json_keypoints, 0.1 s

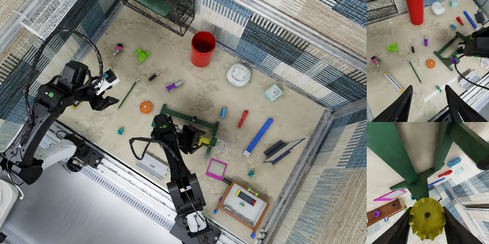R 314 -123 101, 49 -62 -61, 85 21 48, 57. L 263 248 243, 47 -38 -79, -50 -86 12, 61. Camera 163 -126 1189, 16 9 -98, 53 -85 0
{"right": {"points": [255.0, -48.2, 173.8, 281.2, -130.7, 82.3, 346.7, -114.9, 118.9]}, "left": {"points": [206.8, 294.3, 338.2, 243.3, 213.6, 247.7, 283.6, 282.9, 238.2]}}

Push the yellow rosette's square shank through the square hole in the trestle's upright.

{"right": {"points": [257.7, -54.3, 181.5, 303.3, -130.7, 99.1, 332.9, -123.9, 116.5]}, "left": {"points": [206.7, 294.3, 338.2, 243.5, 213.9, 247.8, 283.4, 282.2, 238.4]}}
